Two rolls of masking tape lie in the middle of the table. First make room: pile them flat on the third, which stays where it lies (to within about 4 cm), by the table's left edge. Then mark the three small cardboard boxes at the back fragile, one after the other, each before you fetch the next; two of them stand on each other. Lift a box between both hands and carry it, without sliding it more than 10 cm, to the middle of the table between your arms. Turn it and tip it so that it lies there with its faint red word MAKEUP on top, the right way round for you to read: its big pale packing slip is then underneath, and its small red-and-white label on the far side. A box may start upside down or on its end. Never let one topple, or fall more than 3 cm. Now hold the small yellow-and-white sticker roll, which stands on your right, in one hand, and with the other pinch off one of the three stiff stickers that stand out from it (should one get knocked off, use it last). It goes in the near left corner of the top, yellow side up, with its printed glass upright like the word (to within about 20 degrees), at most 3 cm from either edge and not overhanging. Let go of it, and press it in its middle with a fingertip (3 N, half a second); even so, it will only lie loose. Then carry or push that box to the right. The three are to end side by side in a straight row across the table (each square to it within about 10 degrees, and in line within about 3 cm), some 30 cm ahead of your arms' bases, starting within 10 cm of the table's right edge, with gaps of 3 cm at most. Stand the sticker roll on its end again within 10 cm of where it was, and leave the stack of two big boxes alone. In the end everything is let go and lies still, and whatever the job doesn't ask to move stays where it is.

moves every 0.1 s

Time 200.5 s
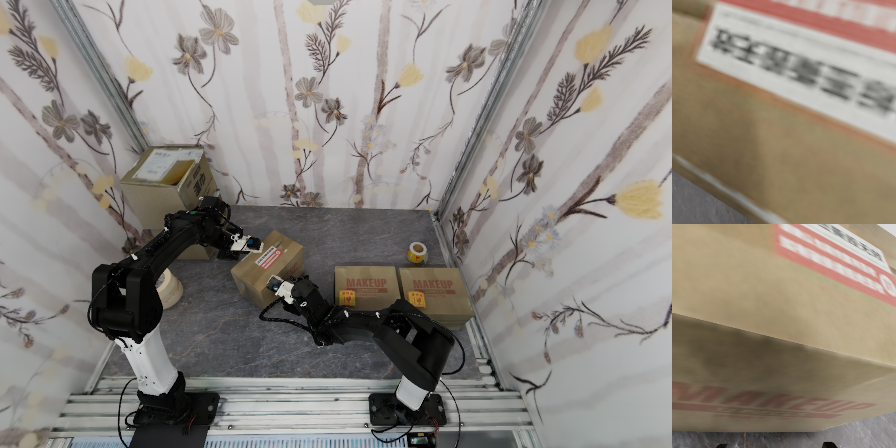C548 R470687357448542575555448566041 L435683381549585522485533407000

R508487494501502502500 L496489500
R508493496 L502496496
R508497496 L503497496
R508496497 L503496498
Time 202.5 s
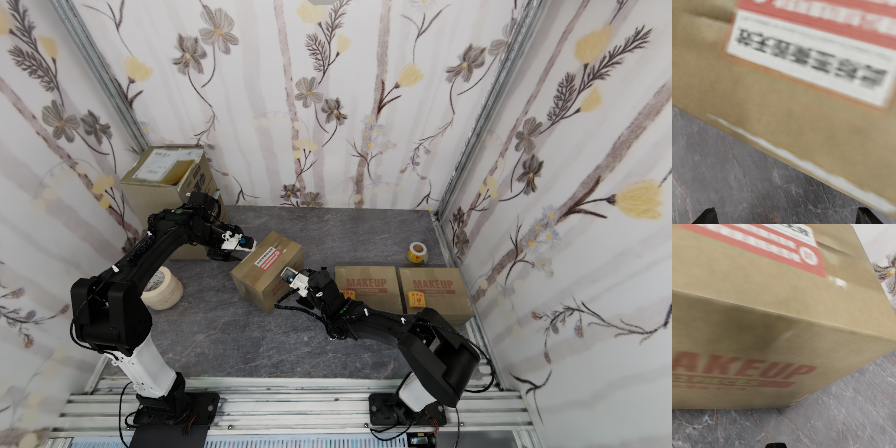C548 R481683361448545573556453568000 L430674377542585531484540410063

R511481527491480500500 L473477485519490519500
R510481525490478500500 L474480488519488519500
R503488514491480500500 L481487494514490515500
R503496513489479499500 L482487492515489513500
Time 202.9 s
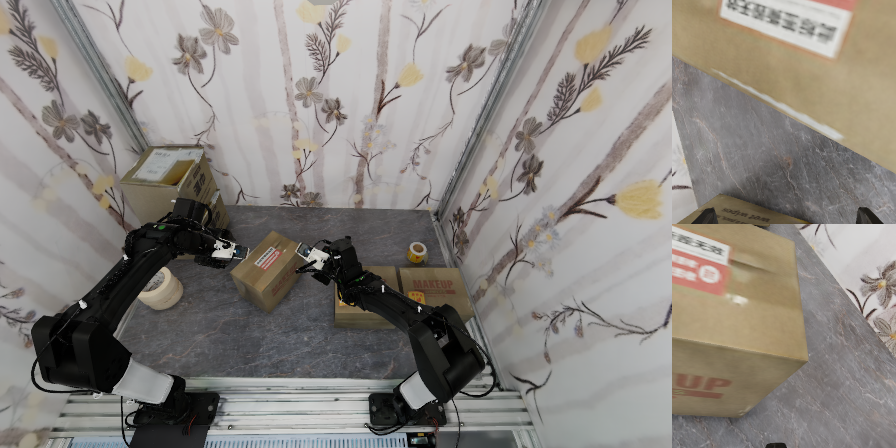C548 R488673373440547564549458576000 L424667372527584547483552417064

R505504515487478498500 L480486489517487513500
R504506512488481498500 L482489488515488510500
R508503516488481499500 L485483483519487508500
R509501516487478499500 L485482480522485506500
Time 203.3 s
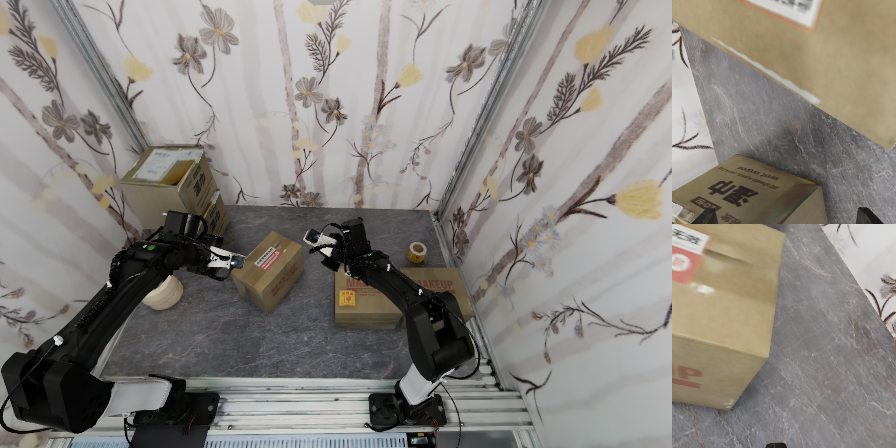C548 R491672381433553551538465586000 L421664364516578560483562423064

R503503511490481500500 L488489484517487504500
R506508511489481499500 L492489482519486500500
R504513508488479499500 L496494480522484497500
R499511507490481500500 L498500482517487497500
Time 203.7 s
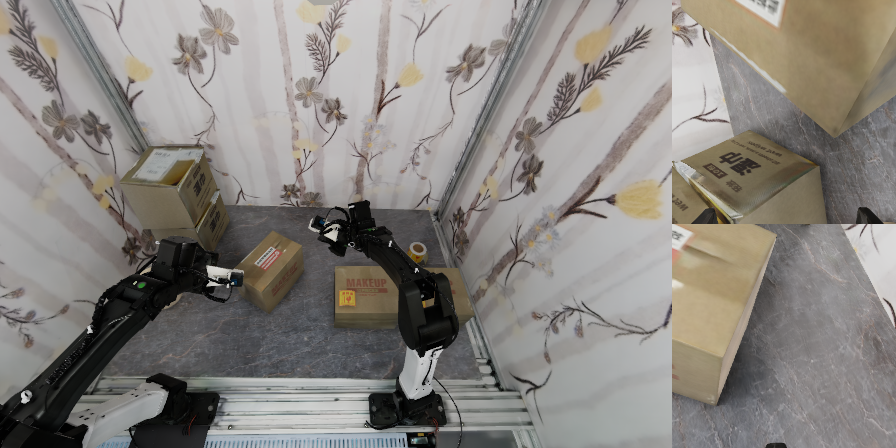C548 R494670390428557538525470592000 L421664354511569572487572432064

R497520506492481501500 L501501484520486495500
R491528502492479502500 L504503489524484493500
R489523502494482503500 L502507492520485495500
R486524502495483505500 L504506493521484493500
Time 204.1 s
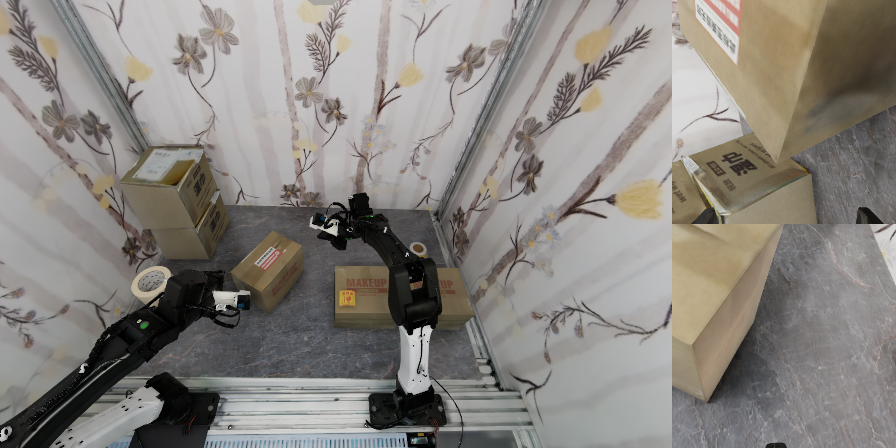C548 R492676394424559526512474596000 L425670346509558581491581443064

R485522500496484508500 L504504497525482491500
R485514503497486509500 L504507496523483491500
R484516503497487510500 L505509495523483490500
R483516502497487511500 L505505498526481488500
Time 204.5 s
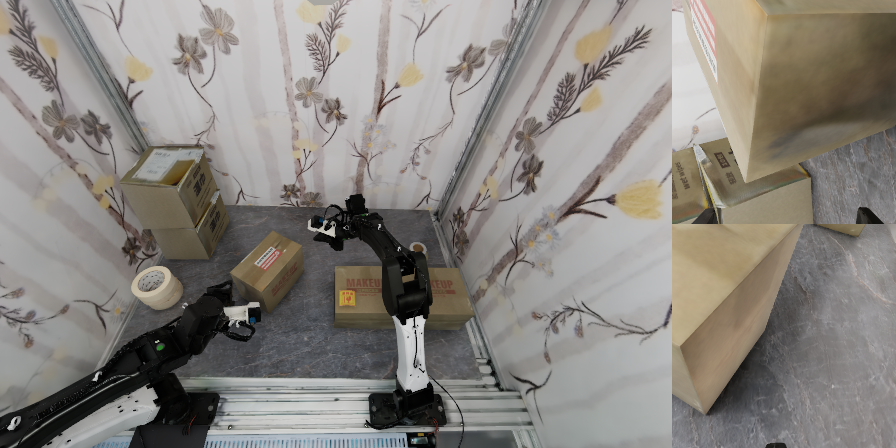C548 R488681397419556517503475597000 L431677342506545589495589455064

R484513502498488511500 L504505498524482488500
R482515502498489511500 L505507498525482487500
R481514502498489511500 L504504499525482486500
R482510501499491510500 L501498500523484485500
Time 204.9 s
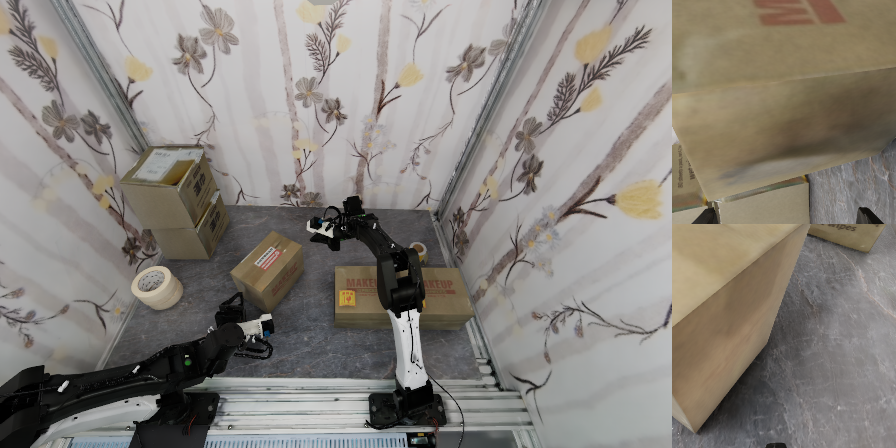C548 R485685399415551511498475597000 L436688339501532595496595468064

R481509498499492509500 L500494501522485484500
R482508494499493507500 L499488504521486481500
R482509494498494507500 L499492503519488483500
R487511494496495505500 L496488501516490485500
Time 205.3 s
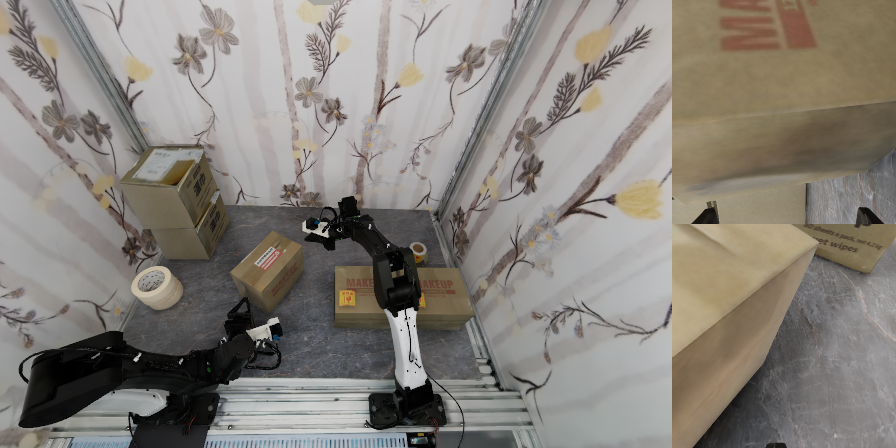C548 R480684399412547510496471596000 L439694340496521598501598479064

R490514494495496504500 L493483504514491485500
R492516494494497504500 L492482507511492486500
R492516494494497504500 L490489507508493489500
R491517493494497503500 L488493507507494492500
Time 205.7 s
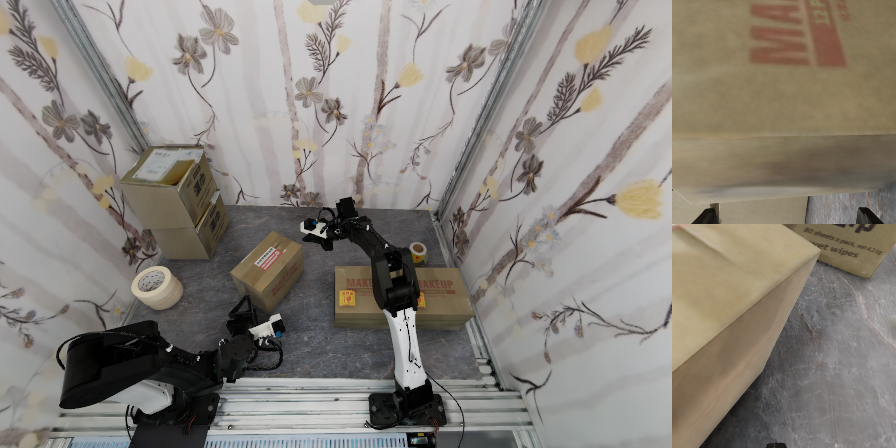C548 R479685399412546510496471596000 L440692342495514599509599486064

R492515493494496503500 L489494505506495494500
R493516493494497503500 L490494504505496494500
R493517493494497502500 L490494505504496494500
R493517493494497502500 L489495505504496495500
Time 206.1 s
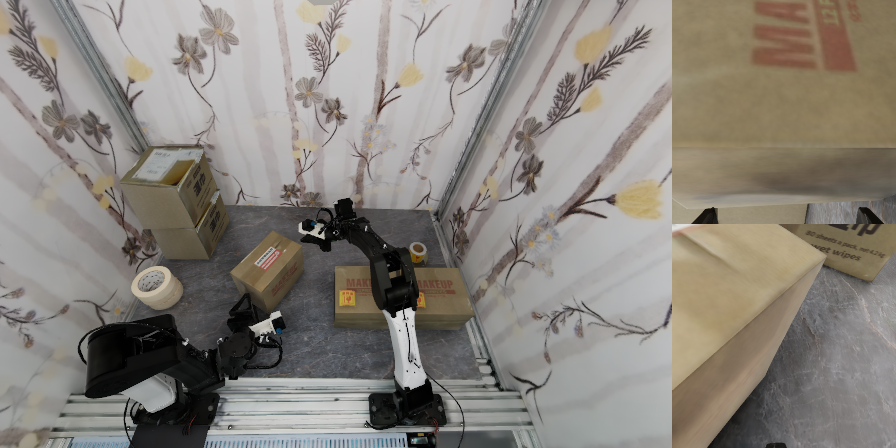C548 R477685398412546510495471596000 L440693344494513599510599488064

R493515493494497502500 L490497503503496496500
R495515494495497502500 L491495501503496496500
R497516495495497502500 L491493500503496495500
R498516496494498502500 L491494500503496496500
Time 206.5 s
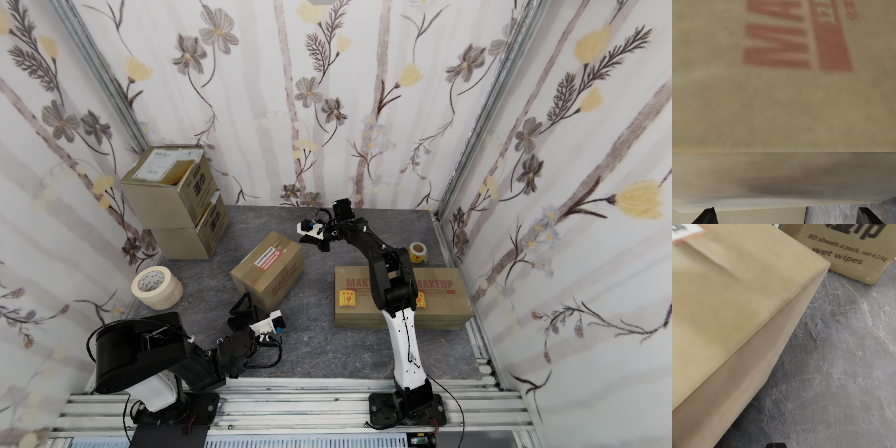C548 R476685398411545509495471596000 L440693344494513599510599488064

R498516496494498502500 L490494500503496496500
R498516495494497502500 L490494499503496496500
R499514495495497502500 L491496499502496497500
R499509495496498501500 L492498499501497498500
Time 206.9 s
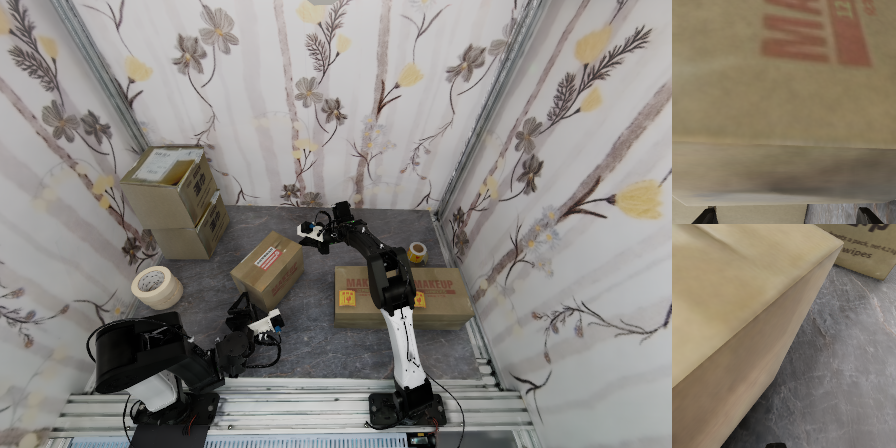C548 R475689397411545506494475597000 L439692344493511599513599490064

R500502497 L494498499501497499500
R500497498 L496499499
R500498499 L498499499
R501498499
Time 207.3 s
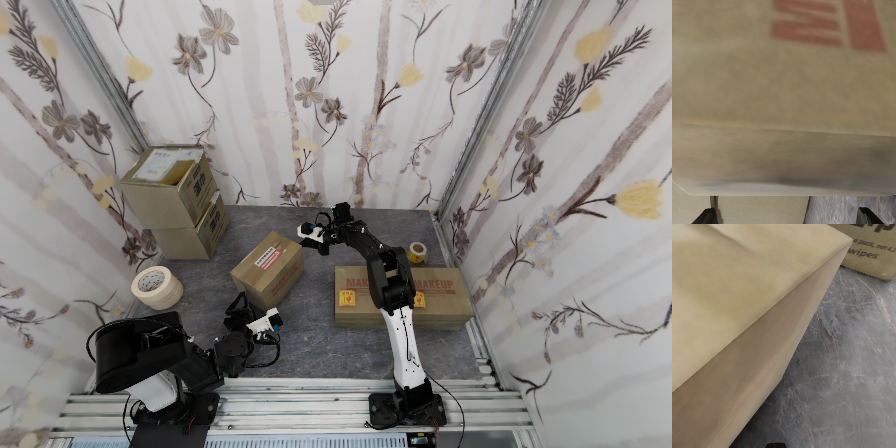C548 R475690397410544505494476597000 L438691344491510599514599491064

R501498500
R501498501
R500498501
R500498501
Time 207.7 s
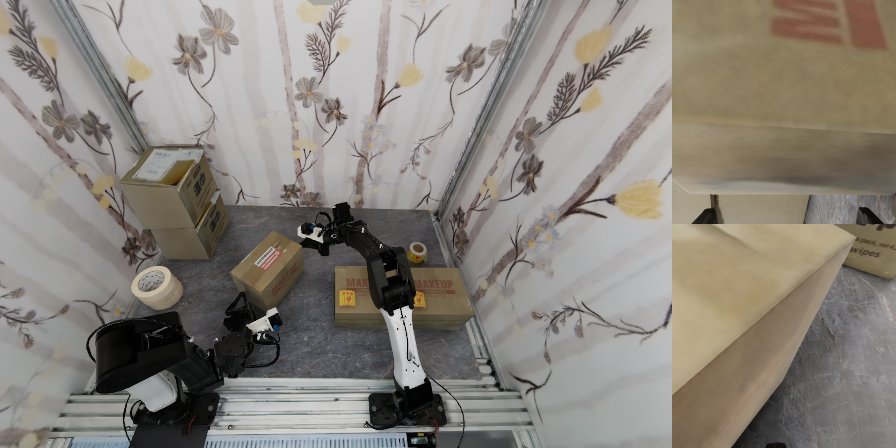C548 R475690396411545505494477597000 L437692344491510599514599491064

R500497502
R500497502
R491502501502499500500 L504502506499499501500
R481506501 L507504512499498501500
R475505494502497501500 L513503516
R473504487500496501500 L515502517500500500500
R475502477497494502500 L519499515500504499500
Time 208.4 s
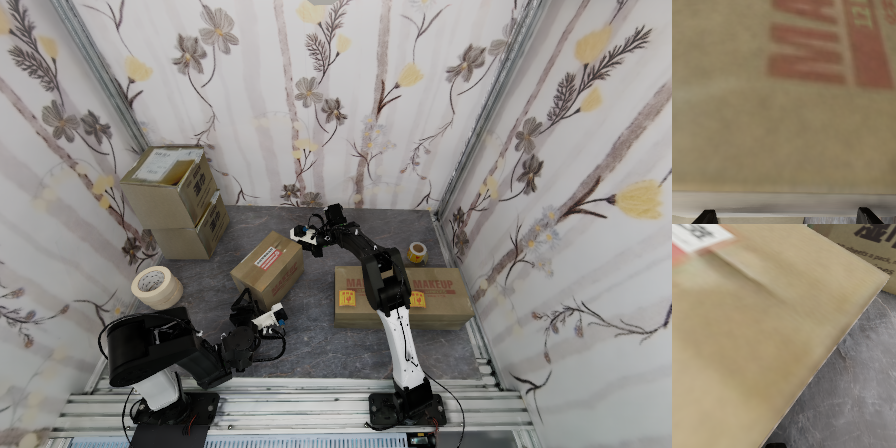C548 R469690394410544502490475596000 L440692348488510599515599492064

R477501469494493503500 L521497513500507498500
R479501466492492503500 L522495512500508497500
R478498461490490503500 L523494510500509497500
R476494457489488504500 L524494509500510496500
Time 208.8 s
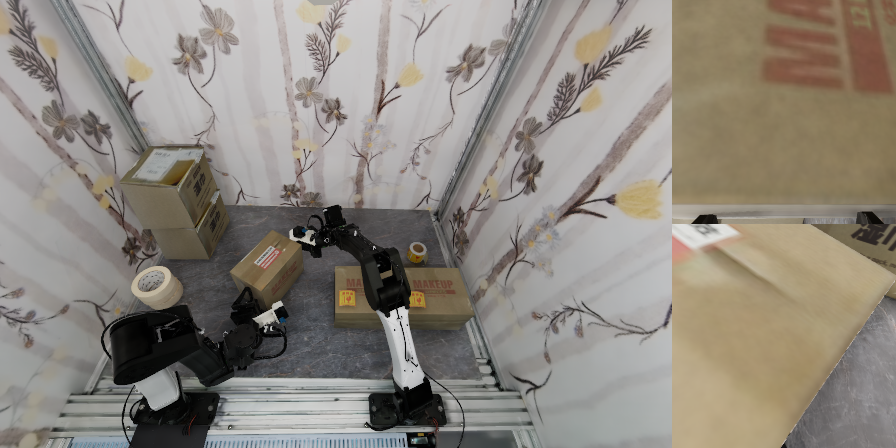C548 R468690394410542503491473596000 L440692349487510599514599492064

R477486457489488504500 L524488509500510496500
R477477457489488504500 L524483509500509497500
R477472457489488504500 L524478508500509497500
R477466457490488504500 L523473508500509496500
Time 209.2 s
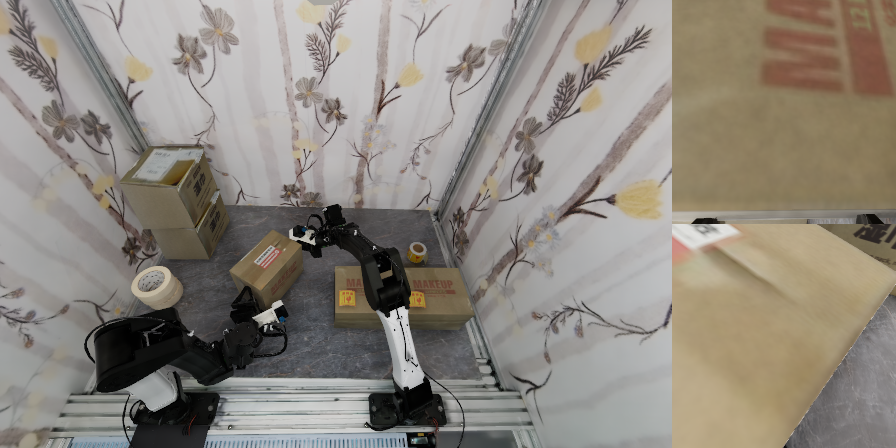C548 R468690394410543502490476597000 L440690349487512598512599490064

R477462458490489504500 L524471508501509494500
R477460459491489505500 L524471508501510493500
R477460459491490505500 L524472508500510492500
R477462460491490505500 L524472508500511491500
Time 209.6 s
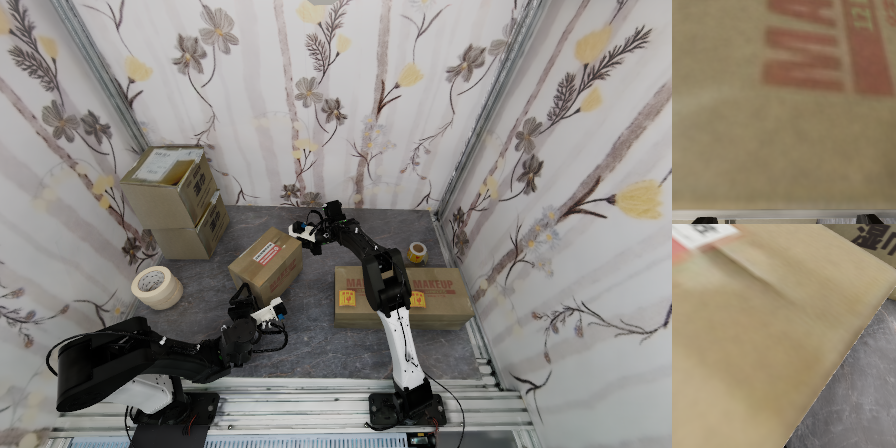C548 R469685394410544501491478597000 L440685349487512598512599489064

R477463460490490504500 L524473508500511491500
R477464460491490504500 L524475508499511491500
R478466460491491504500 L524476508499510491500
R478470459490491504500 L523477508498510491500
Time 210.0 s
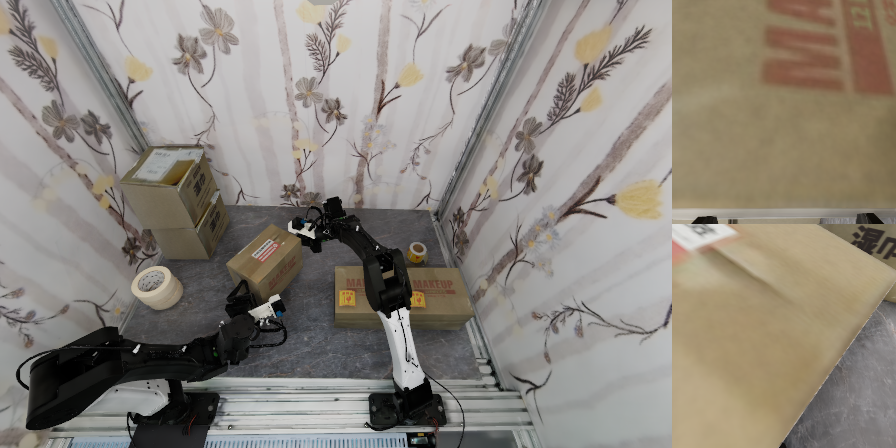C548 R469682393410544501492481598000 L439682349488515598514598487064

R479469459490491504500 L523477507498511491500
R478468459490491504500 L522476507498511490500
R479468459490492504500 L522476507498511490500
R479468459490492504500 L522475507498510489500
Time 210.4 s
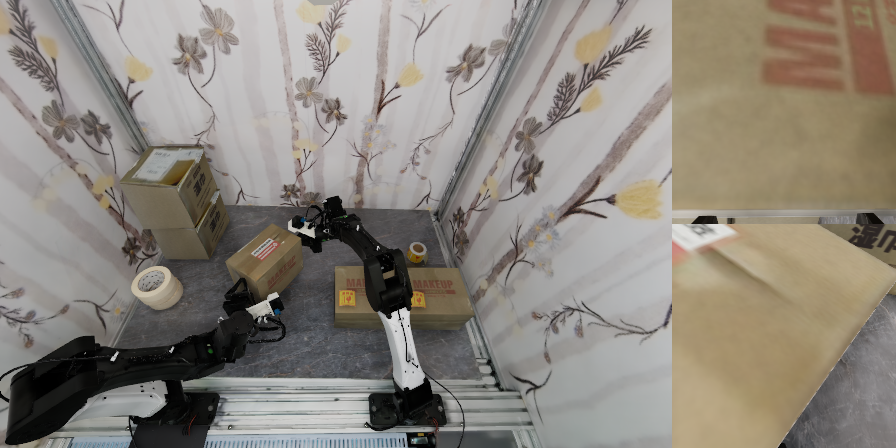C548 R469681393411546501494485599000 L439680349489519598515597483064

R479468458490492504500 L522475506498510489500
R479470458489492504500 L522476506497510489500
R479472457488492504500 L521477505497511489500
R479473457488493504500 L520477505496511488500
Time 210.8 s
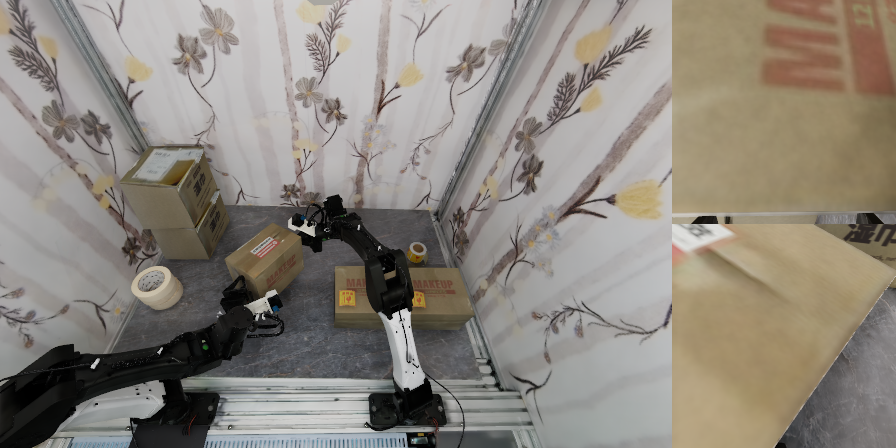C548 R470680392412547501496490599000 L438677349491523597516596479064

R480473457488493503500 L520477505496511488500
R480473457488493503500 L521476505496511488500
R480473457488493503500 L520477504495511487500
R479473457487494504500 L520477504495511487500
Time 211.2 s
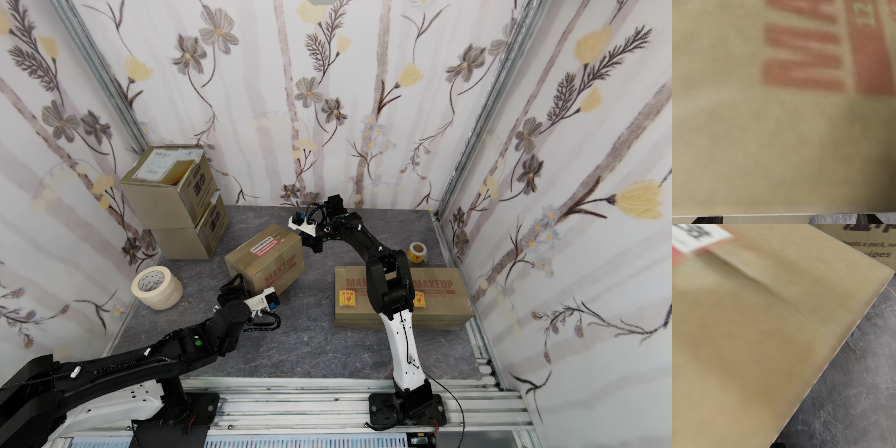C548 R471680391413549501500497600000 L438676349494529595519594472064

R479473457487494504500 L520476504494511487500
R479472457487495503500 L520476503494511486500
R479471457487495503500 L520475503493511486500
R479471457487495503500 L520476503493512486500
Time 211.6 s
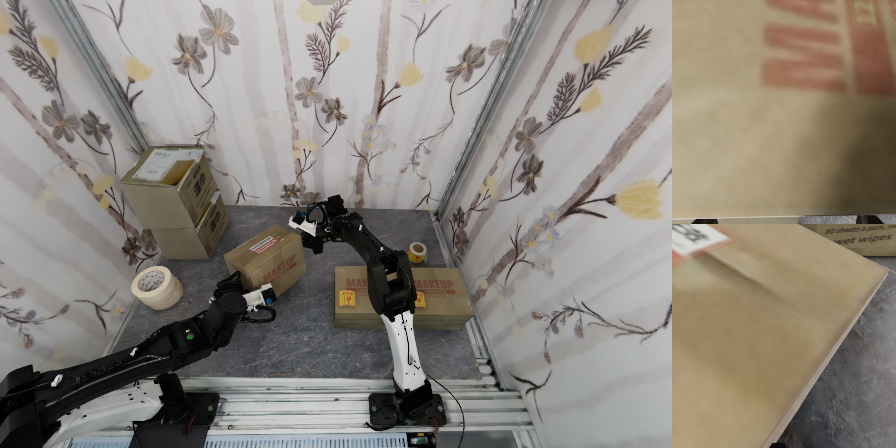C548 R472680390414551502506506600000 L437674349497538593522591464064

R479470457486496503500 L520476503492512486500
R479470456486497503500 L520477503492512486500
R480470456485497503500 L521479503491513487500
R480468456485497504500 L522480504490514487500
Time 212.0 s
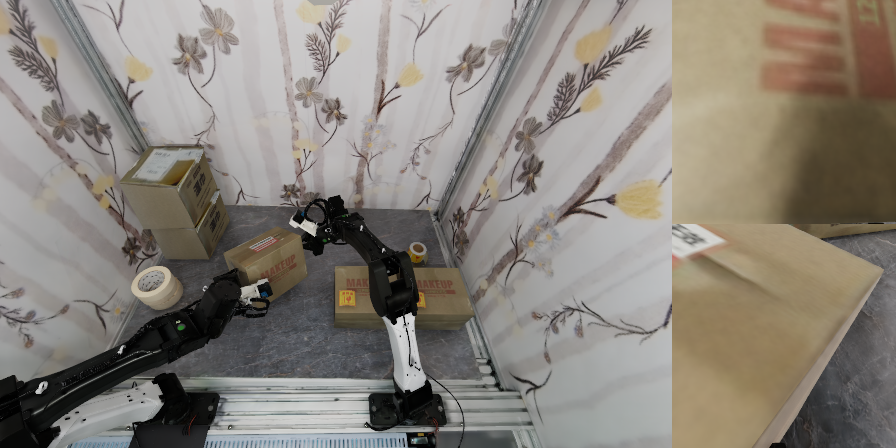C548 R473680388416555502514517598000 L436672350501548588525585453064

R479467457486498504500 L523480505490514488500
R479467457486498504500 L525482505490515489500
R479466458487498504500 L525482505490516489500
R478466459487498505500 L526481505491516488500
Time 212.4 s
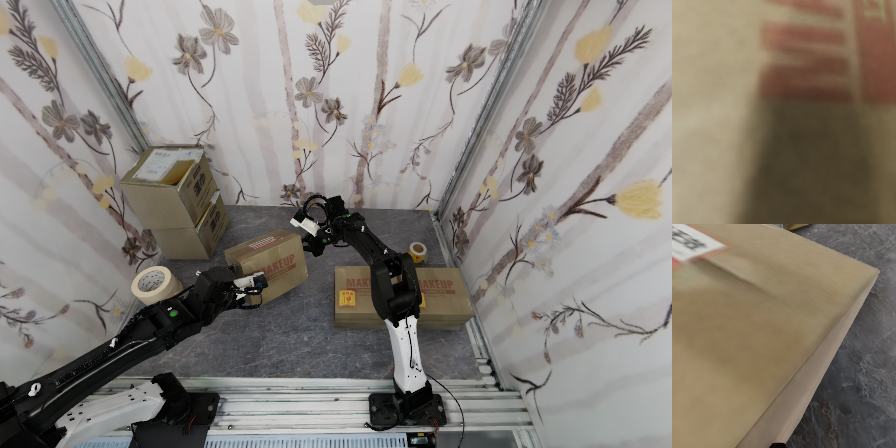C548 R474679385419558503523528593000 L434670351504559581527577443064

R478466458487498505500 L527480504491517487500
R478466458488498505500 L528479504492518487500
R477466459488498505500 L529479504492518486500
R477466459489499505500 L529478505493519486500
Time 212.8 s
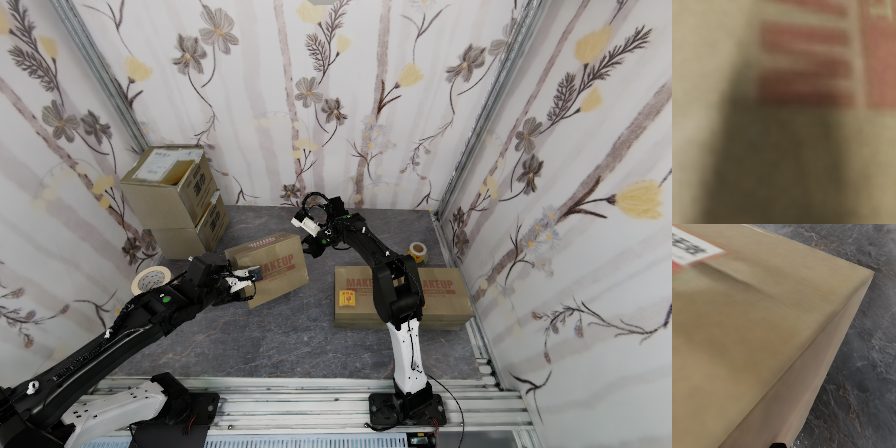C548 R475679382421561503532537587000 L432670352509568572529568432064

R477467460489499505500 L530479505493519486500
R478468459489499505500 L531479505493520485500
R477468461489500505500 L532479505493520484500
R477469460489500505500 L532479504493520484500
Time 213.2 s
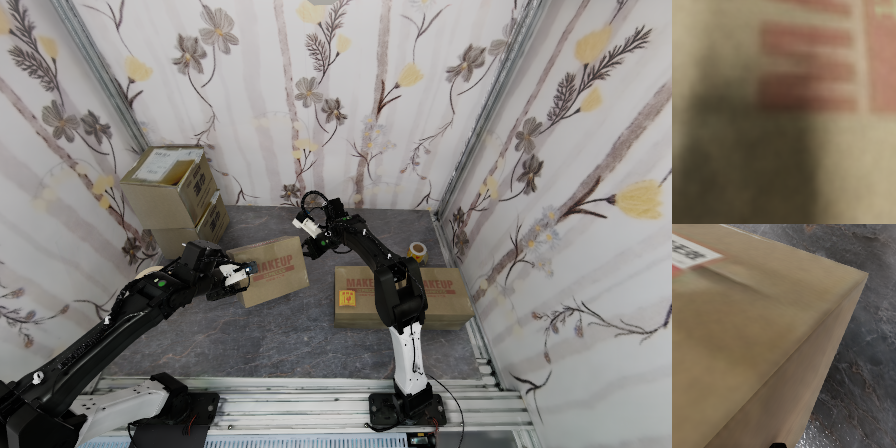C548 R476679379424565504543545578000 L431669353515577562529557423064

R477469460489501505500 L533480504493521483500
R477470460489501505500 L533481504493521483500
R477470461488502505500 L533482504492521482500
R477471461488503505500 L533483504492522481500
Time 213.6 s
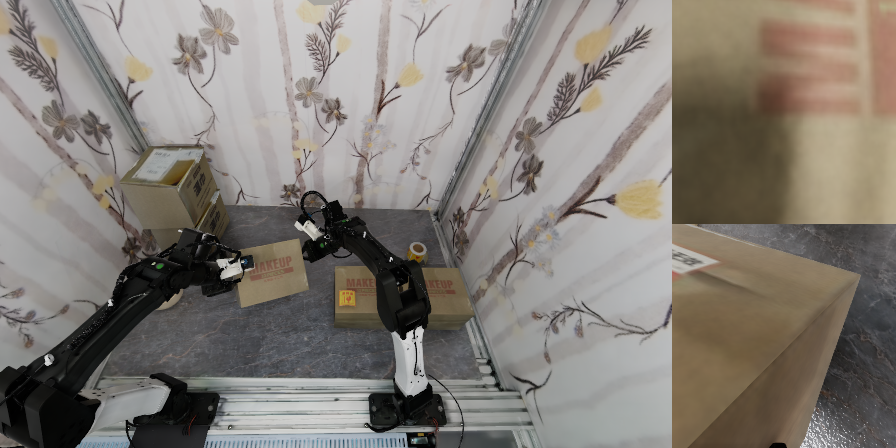C548 R478680375428570504554552566000 L429670353521584549528543414064

R476473460488505504500 L534484504491522480500
R476474460487506504500 L534486503490523479500
R476475461487507503500 L534489503489523478500
R476477461487508503500 L535490503488522477500
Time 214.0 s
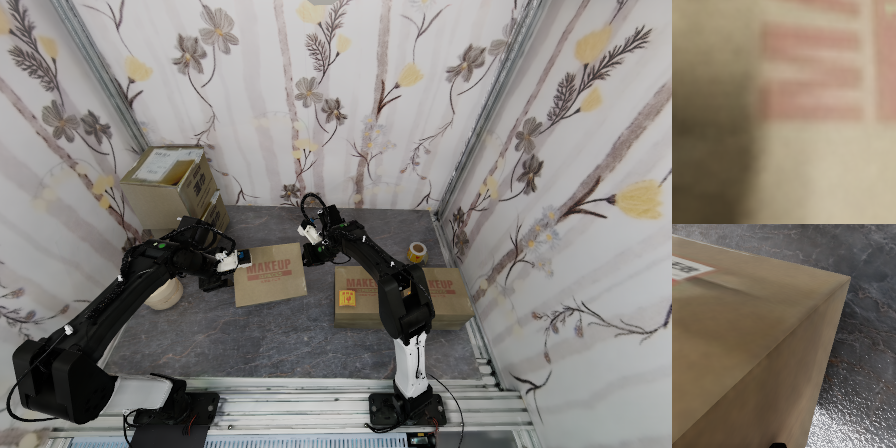C548 R479682370435576504567556549000 L428673354530590531524525406064

R476479461487509503500 L535493501488522477500
R476481462487509503500 L535494501488521476500
R474481465487510503500 L535495501488520476500
R473481468488510503500 L535496501487518475500
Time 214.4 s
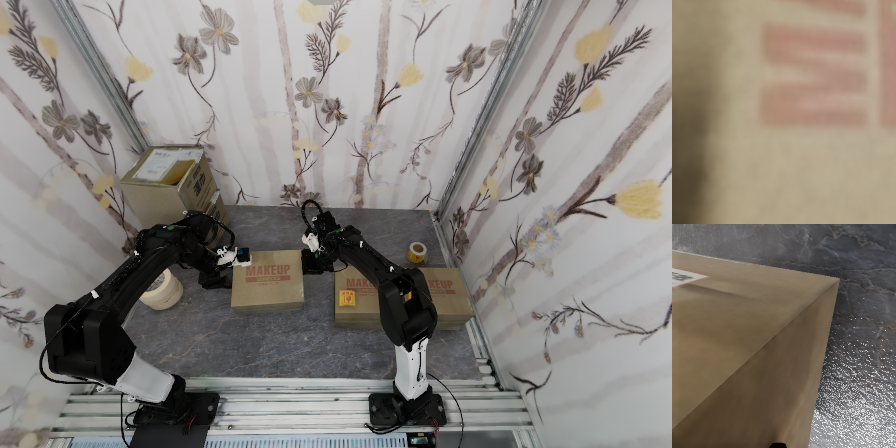C548 R480685363444583502580554526000 L428679355536593511515505401064

R472486471488510503500 L535498501488517475500
R471490473489510503500 L536499501488516474500
R467494478492508505500 L537507502490515475500
R463497484496506507500 L537514503491513475500
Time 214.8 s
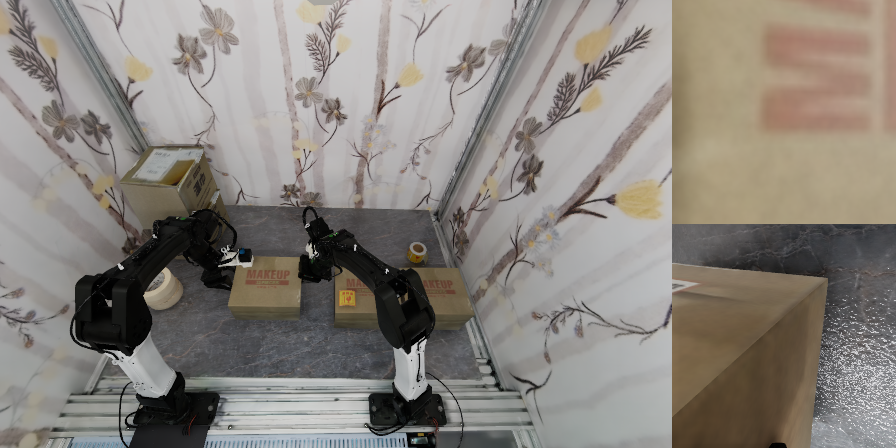C548 R481690358453588499588547505000 L427687356540591493505490401064

R462492489499502510500 L537506501494510476500
R460496494502498514500 L537508502497506478500
R458501498505495517500 L537511503499504479500
R461507498505493517500 L535514501499502480500
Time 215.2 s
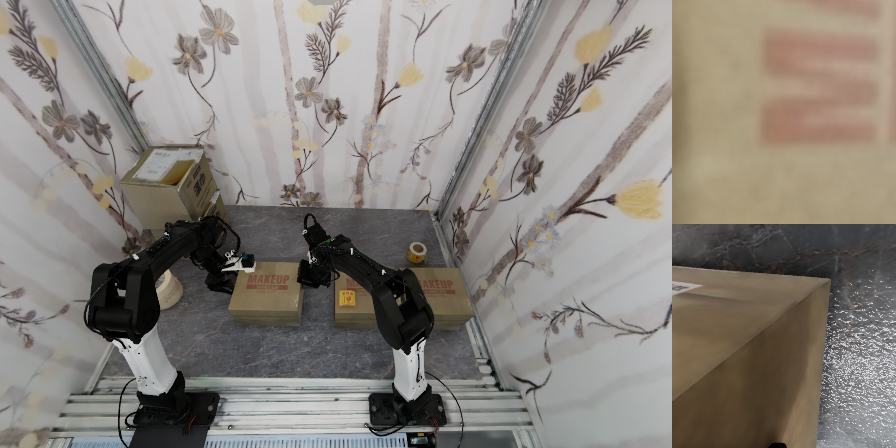C548 R481695356456590499590544498000 L427696357541590487500486401064

R463507498505493516500 L533515500498502482500
R467498497506492515500 L528506498498502484500
R471493497506492514500 L522504496497502486500
R483494495504493510500 L511502494496502490500
